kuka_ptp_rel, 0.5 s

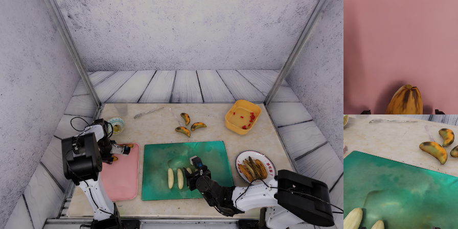R joints 69 87 24 36 40 18, 230 -17 113, 85 40 -35, 42 -91 0, 52. L joints 14 112 72 -50 0 104, 327 393 23, -1 1 -100, -100 -1 1, 51. Camera -133 63 888, 66 1 -75, 0 -100 -1

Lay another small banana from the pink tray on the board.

R: PTP_REL {A1 0.00, A2 0.00, A3 0.00, A4 -0.13, A5 0.00, A6 0.00}
R: GRIP(51.6)
L: GRIP(51.8)
